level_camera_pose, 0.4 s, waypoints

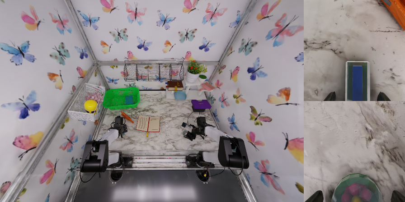R 312 866 348, -40 88 24, 50 -1 86, 76. L -268 863 386, -13 87 47, 97 0 26, 49. Camera 888, 0 77 64, 100 0 0
R578716337460588524550499586076 L433716346487587547597500526049

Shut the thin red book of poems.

R577716337457587523550501587078 L433716346487587547597500526050
